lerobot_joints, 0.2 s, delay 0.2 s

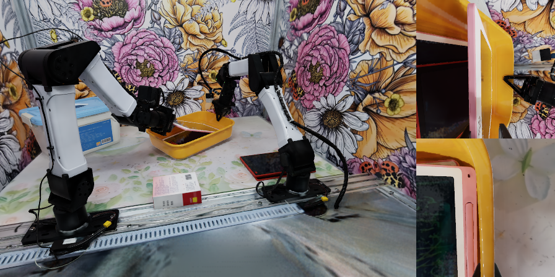R joints 7 136 125 -63 -10 -21, 515 -210 81, 25 20 -95, 50 -86 -5, 8. L joints -38 95 42 31 -3 -80, 367 23 128, 76 -53 -37, 19 -37 91, 23. Camera -489 86 411, 90 -22 -39, -23 -97 0
{"right_j1.pos": 6.6, "right_j2.pos": 135.9, "right_j3.pos": 124.6, "right_j4.pos": -62.9, "right_j5.pos": -9.8, "right_j6.pos": -21.4, "right_grip.pos": 9, "left_j1.pos": -38.1, "left_j2.pos": 94.7, "left_j3.pos": 42.1, "left_j4.pos": 31.1, "left_j5.pos": -3.0, "left_j6.pos": -80.0, "left_grip.pos": 24}

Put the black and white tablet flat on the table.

{"right_j1.pos": 6.9, "right_j2.pos": 136.8, "right_j3.pos": 127.1, "right_j4.pos": -68.3, "right_j5.pos": -10.1, "right_j6.pos": -20.9, "right_grip.pos": 35, "left_j1.pos": -39.8, "left_j2.pos": 98.5, "left_j3.pos": 39.9, "left_j4.pos": 39.9, "left_j5.pos": -10.2, "left_j6.pos": -82.6, "left_grip.pos": 4}
